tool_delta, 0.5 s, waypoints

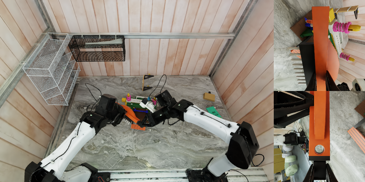R 32 702 346, -77 62 -13, 47 70 54, 20. L -65 691 407, 47 71 53, 46 -71 54, 16. Camera 887, 0 78 63, 100 0 0

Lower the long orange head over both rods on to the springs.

R498500500499499501513 L499498501500499500484
